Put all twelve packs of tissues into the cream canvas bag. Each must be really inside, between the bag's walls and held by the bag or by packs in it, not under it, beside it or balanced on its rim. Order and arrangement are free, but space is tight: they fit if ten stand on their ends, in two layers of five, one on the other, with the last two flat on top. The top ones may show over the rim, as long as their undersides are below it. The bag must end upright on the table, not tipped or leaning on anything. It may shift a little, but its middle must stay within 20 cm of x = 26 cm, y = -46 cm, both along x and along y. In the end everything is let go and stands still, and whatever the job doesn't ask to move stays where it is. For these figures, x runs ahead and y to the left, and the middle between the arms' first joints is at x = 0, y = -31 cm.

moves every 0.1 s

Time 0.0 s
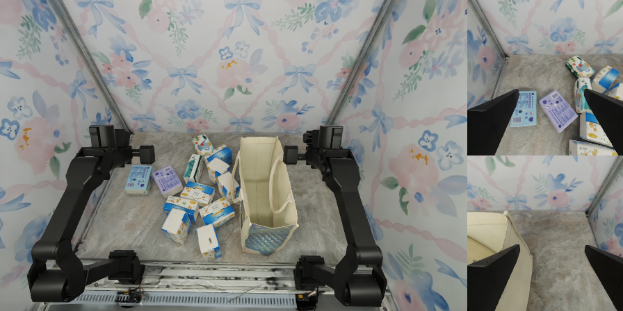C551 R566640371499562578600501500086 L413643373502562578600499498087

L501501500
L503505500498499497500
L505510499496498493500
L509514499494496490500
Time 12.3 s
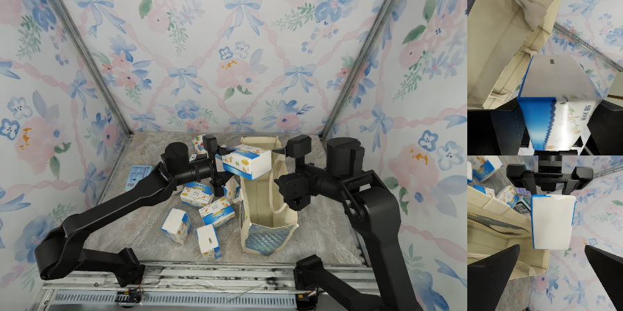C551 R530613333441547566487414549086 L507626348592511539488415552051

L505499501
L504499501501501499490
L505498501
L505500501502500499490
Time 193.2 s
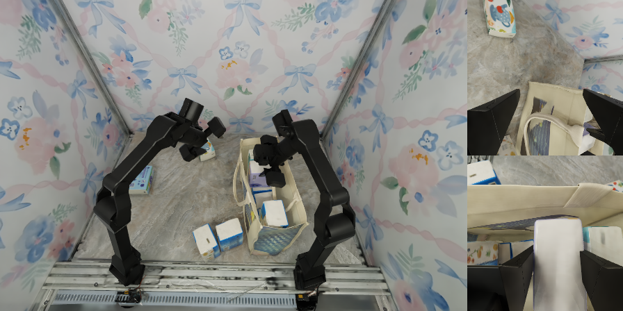C551 R526652356456590509495487599041 L484644381546576545574439527084

R500502506 L499504504
R500501506 L499504504500499502500
R500501505 L498504504
R500501504 L499504503
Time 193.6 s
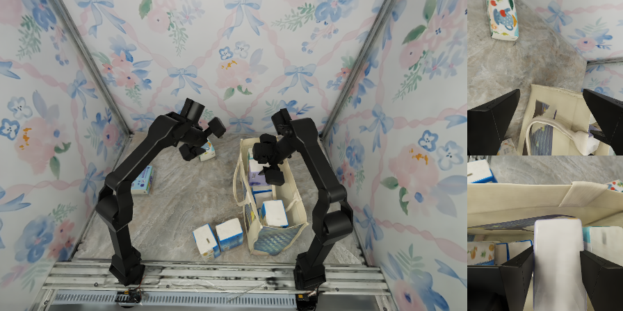C551 R525652358456590509495487599041 L483646383544577546576441528084

R500501504 L498504503501500501500
R500501505 L499504503
R500501505 L498503504500499501500
R500501505 L498502504500499501500
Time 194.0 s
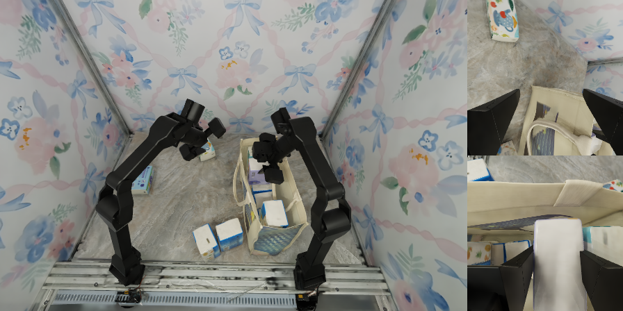C551 R525653360456590509495487599041 L483647384543577546576441527084

R500502505 L499503503
R500501505499500499490 L499504503500500502500
R501502504 L499505503
R500501504 L498503503501499501500
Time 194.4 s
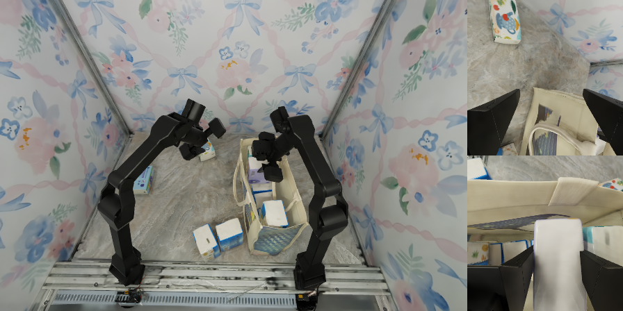C551 R525654362457590508494488599041 L482648385541578547577443527084

R500501502 L499502501
hold
hold
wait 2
L499506509501499502500
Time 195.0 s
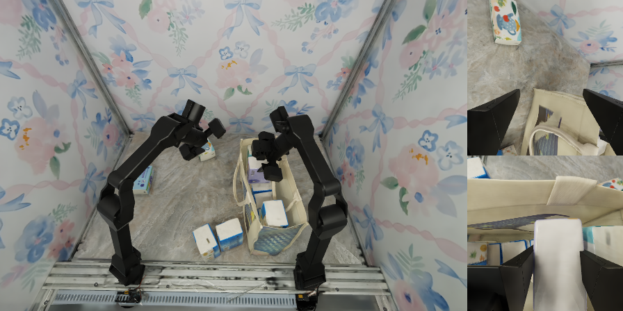C551 R525654362457590508494488599041 L482649386541578548577443527084

L496521529504497507500
L491541554507495514500
L484559572509493520500
L477571577509492523500
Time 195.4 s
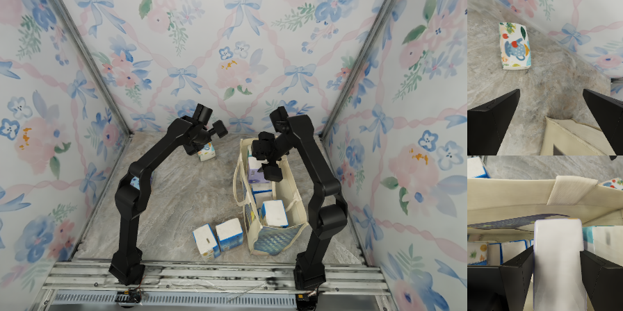C551 R525654362457590508494488599041 L479663404525579556585454527084

L471574572509491524500
L468571560507492523500
L471559544505494519500
L480537526503496512500
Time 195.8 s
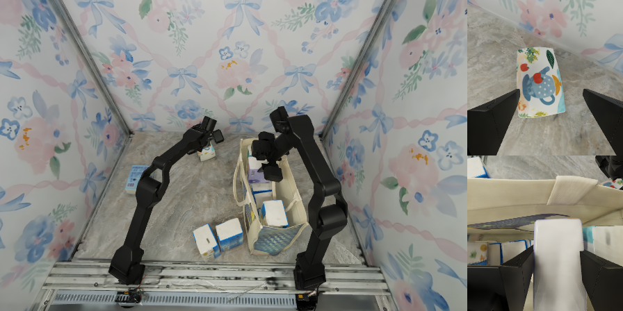C551 R525654362457590508494488599041 L466694429493576564593481533084

L492514510502498505500
L499502502
hold
hold
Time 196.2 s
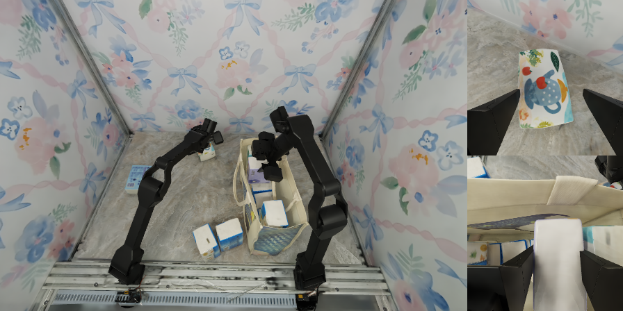C551 R525654362457590508495488599041 L465696430490575565593483533084

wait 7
L500506500499501500500
L500513499
L499516500498501501500
L499516500497500501500
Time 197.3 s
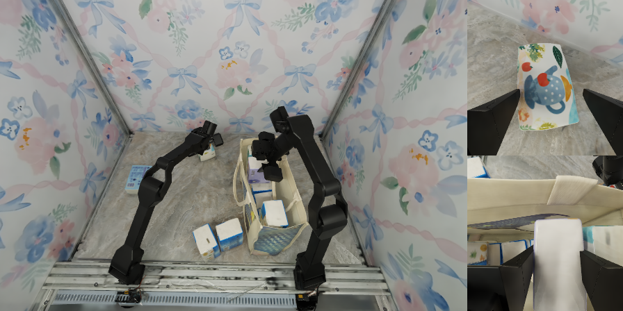C551 R525654362457590508495488599041 L465700430491576565593483533084

L500515500
L499515499498501501500
L500517499
L499517499497501501500
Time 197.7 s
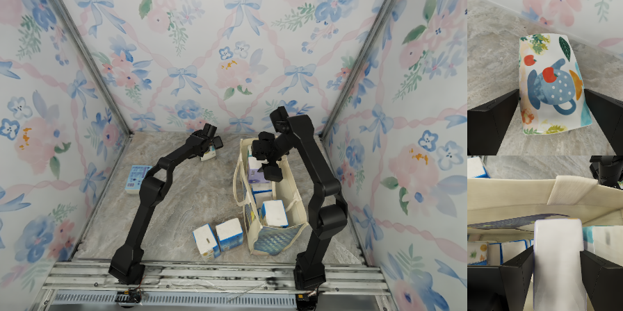C551 R525654362457590508495488599041 L464705430490577563593485533084

L500515499
L499514500
R501500501500500500520 L499512499499500500460
R500499500500500500520 L500507499499500500460
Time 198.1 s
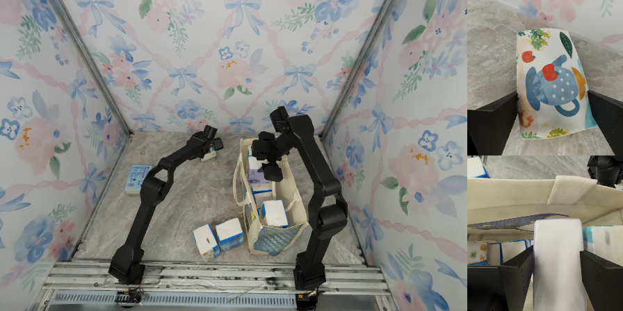C551 R525654362457590508495488599042 L464708430491577563593485533076

R500500500500500500519 L500506498499500500460
L500505499499500500460
L500505498499500501460
L500505498499501501460
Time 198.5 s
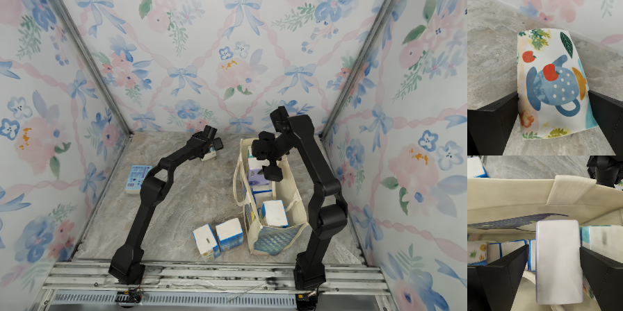C551 R525654362457590508495488599061 L464708430491577563593485533075

L499506498
R499493499502502501500 L498497498
R498486498503503502500 L500488498
R497477496504506504524 L500478497
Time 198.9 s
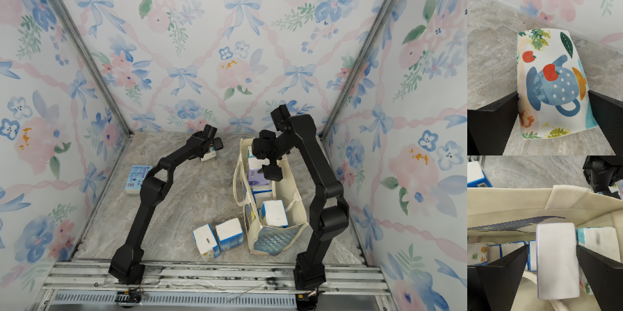C551 R525650362456589512498485599066 L464706429490578562594486532075

R497472494505508505524 L501471496501502500490
R495465489505510507513 L505462487506507500490
R493460484505512508500 L509458478511511501490
R493460481504513509500 L511463474513513501490
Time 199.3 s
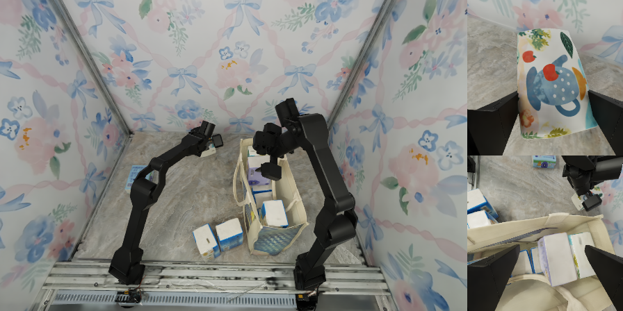C551 R523638358452584524511479597086 L466693425495573568596484524075

R494463479503513509500 L510468473514513501490
R495466478501513510500 L510472472514513501490
R495467478501513510500 L510472471514513501490
R496468477500512511500 L510473469515513501490
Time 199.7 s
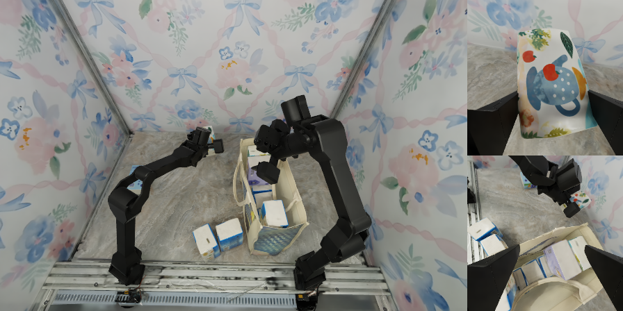C551 R520622349446576537534479592086 L470679413510557581598482500075

R497469477500512512500 L510475468515513502490
R497470477499511513500 L510476468516513502490
R498471477499510513500 L511475468516513502490
R499471477499509514500 L511476467516513501490
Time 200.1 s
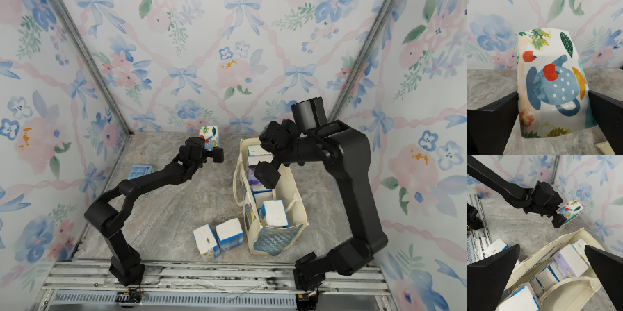C551 R519610340440566545550487586086 L475669401526539589597487478075

R500472477499509514500 L511476466516513501490
R501475480499508513500 L511478467515512502490
R501478482499506511500 L510479469515511502490
R501488491500503506500 L506488482509506501490
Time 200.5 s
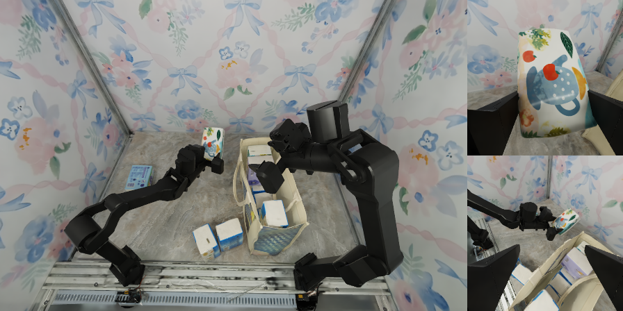C551 R519600332435557551560497580086 L479661389539521589592494461075

R500496497 L502496494503502500490
hold
hold
hold
